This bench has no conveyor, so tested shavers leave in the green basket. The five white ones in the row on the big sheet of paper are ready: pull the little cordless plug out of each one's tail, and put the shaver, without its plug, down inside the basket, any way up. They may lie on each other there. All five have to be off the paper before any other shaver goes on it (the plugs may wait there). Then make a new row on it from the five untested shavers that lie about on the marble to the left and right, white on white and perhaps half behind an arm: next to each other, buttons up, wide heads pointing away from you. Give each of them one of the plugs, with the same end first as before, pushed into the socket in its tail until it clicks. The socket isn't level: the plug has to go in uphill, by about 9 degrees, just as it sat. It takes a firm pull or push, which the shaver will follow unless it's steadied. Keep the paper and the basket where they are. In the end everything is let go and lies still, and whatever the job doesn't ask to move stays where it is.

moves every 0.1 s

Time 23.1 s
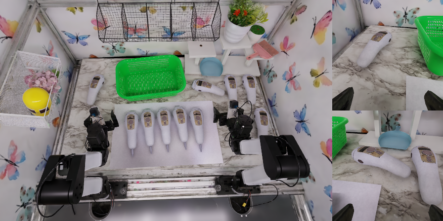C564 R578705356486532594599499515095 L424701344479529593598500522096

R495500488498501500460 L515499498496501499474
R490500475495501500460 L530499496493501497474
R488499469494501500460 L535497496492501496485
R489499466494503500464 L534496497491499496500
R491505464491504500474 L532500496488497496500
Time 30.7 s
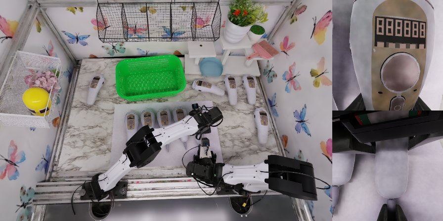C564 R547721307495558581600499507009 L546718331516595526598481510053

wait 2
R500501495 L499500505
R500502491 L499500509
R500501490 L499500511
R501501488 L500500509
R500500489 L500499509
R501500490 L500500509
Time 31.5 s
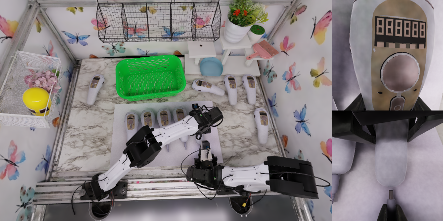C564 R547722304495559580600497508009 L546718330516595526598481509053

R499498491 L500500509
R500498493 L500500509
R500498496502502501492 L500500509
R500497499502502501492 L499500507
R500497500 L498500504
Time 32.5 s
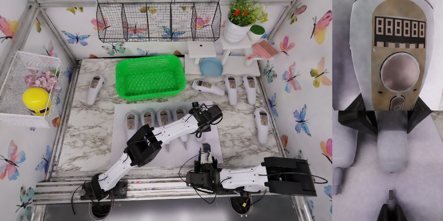C564 R547722301495559580600499507009 L546718333517595526598480509053

R499498501
R499498501
R499498501
R499498501
R499498501
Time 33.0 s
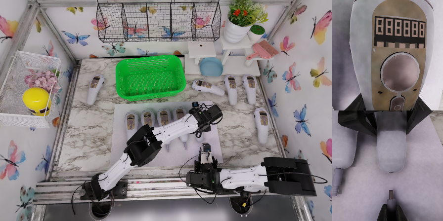C564 R547722301496559581600499506009 L546718333517595526598480509053

hold
hold
R494497495497504500492 L504485501502500498490
R489495490494508500492 L508471504503500496490
R489496488493509500492 L510466504504500495490
R495503487491511499492 L514453505506500492490
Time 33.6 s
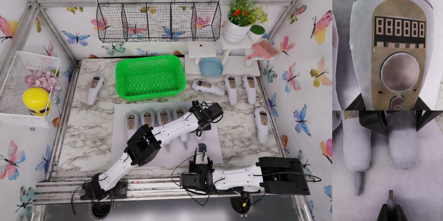C564 R541718299498560580600502501009 L546715334516595526598481509053

R503510486489513497492 L516446505507500491490
R503512487488512497492 L515447504507500491490
R503511488489510498492 L509442506509499491490
R505511490490509498492 L502444507510498492490
R507511491492507497492 L498449505510498493490
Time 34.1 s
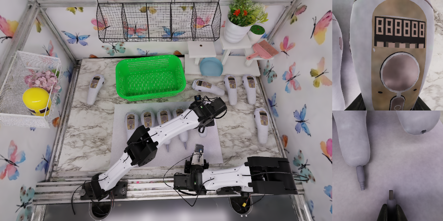C564 R538719297506566575599502489009 L547705335519594530597478509053

R508509493493505497492 L495438513512497491490
R509508494495503497492 L492427521513497488490
R508506495495502497492 L494432519512497488490
R507506496496502497492 L496436518512498489490
R507506496496501497514 L495439521513499489490
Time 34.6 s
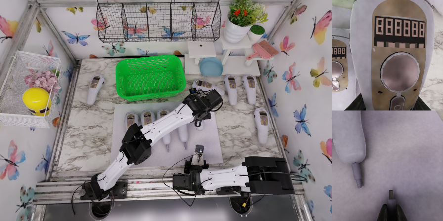C564 R539720296508568573599502487009 L542697341519592535596475513053

R506505497497501497513 L491439526513499489490
R504504498498501498510 L487436530514500488490
R503496499 L483435537514499488490
R501487500 L483438539514499487490
R499480501 L485443538514500488490
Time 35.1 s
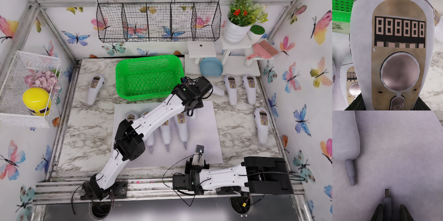C564 R540721295512570571599498486021 L533690352519590540595473515053

R499482501 L496448525513501488490
R497484504502497501500 L498447524513502487490
R496487507503495500500 L497445528514502487490
R493487510504493500500 L494442534515502486490
R493488510504494501500 L498443528514502486490
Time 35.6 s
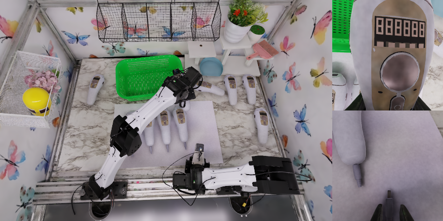C564 R539717295510570571599497488021 L524688364519588544594471517053

R487490515506491501500 L496443532516501486490
R483491520509488501500 L497445533516502487490
R480492525511485501500 L495446537517502487490
R484493520510487501500 L502447529516503487490
R481491521510486502500 L499453533517501488490
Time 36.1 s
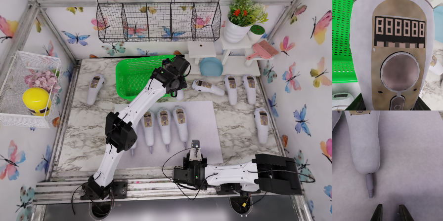C564 R535717301502567574600497500021 L515683376521584550592466519053

R477490523511485503500 L498458536517501489490
R476490527512484503500 L496459542519501489490
R479489521511487503500 L503461533517502490490
R482488514509491504500 L501465537519502491490
R487487508508495504500 L501471540520502492490
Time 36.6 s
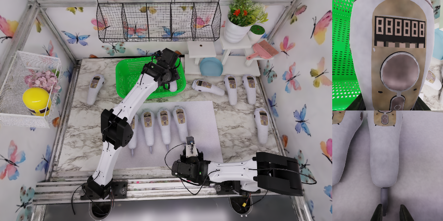C564 R530717306491563577599496514021 L508680387522579558591462518053

R492489506506497504500 L502473538520502492490
R496490505506499503500 L503484537518503494490
R498491505505499503500 L501493537517504496490
R498492504504500503500 L504504534514506499490
R498494503503500503500 L506512530512507501490
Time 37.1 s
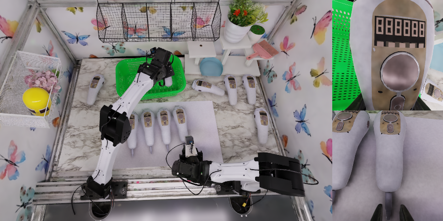C564 R529715307489560579599497516021 L502685397521574563591462515053

R499497502 L510508524511508500490
L513510517509508501490
L515511513507509501490
L515514513506509502490
L514504512506507500490
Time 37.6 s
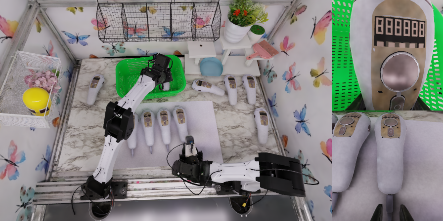C564 R528714308488558580599499516021 L501701400518579559595470511053

L513505511506506499490
L513503511506506499490
L514496511507505498490
L514496511508504497490
L515495511508504496490
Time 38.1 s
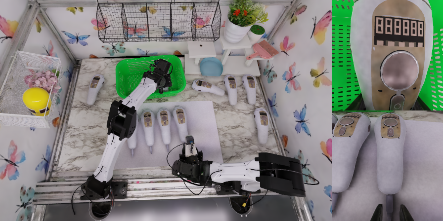C564 R528714308488558581599499516021 L500713400515583553597477508053

L515489511509503495490
L514489510508503495490
L514489509508503495518
L513489508508503495518
L513489508507503495516
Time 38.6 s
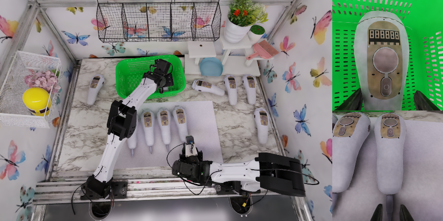C564 R528714308488558581599499516021 L501714401517581556597475507069

L512490505506502496500
L511487504505502497500
L509489503504502497500
L503479502503501498500
L498470501
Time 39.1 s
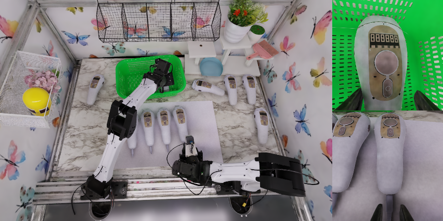C564 R528714308488558581599499516021 L502713403518579558596474505069

L496459498
L495448496503500500500
L499443484503499502500
L501444472502498504500
L504452462499497506500
